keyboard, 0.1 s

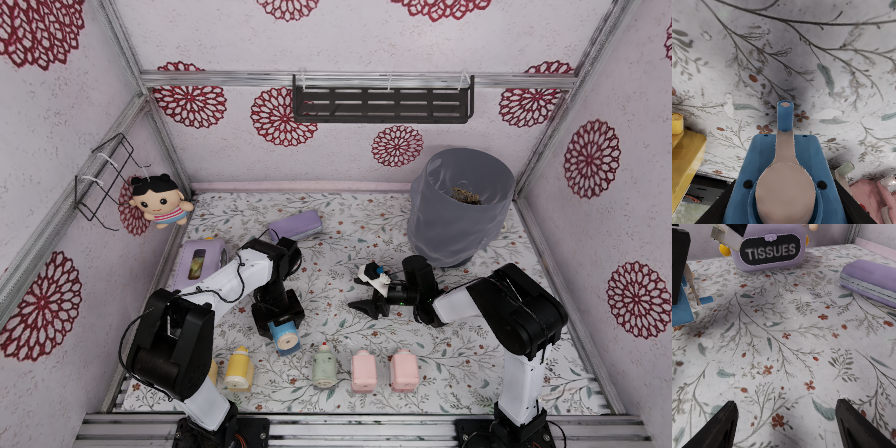R 55 823 455, -90 36 23, 25 2 97, 71. L -126 798 343, 9 97 -21, 91 1 42, 57. Camera 879, 0 76 65, 100 0 0

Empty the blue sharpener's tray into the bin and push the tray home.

R> d1 f2 s1 L> d1 s12 e3 x11
